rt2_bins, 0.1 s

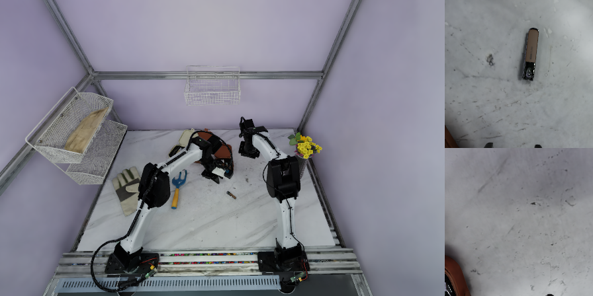R 481 -199 80, 26 0 -97, -26 -96 -7, 23. L 343 -46 67, -21 -38 -90, -84 54 -3, 28. Camera -119 -56 883, 63 -1 -78, -1 -100 0

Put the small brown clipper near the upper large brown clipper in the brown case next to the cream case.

0 128 128 128 128 128 128 193 127 126 127 126 128 125 179
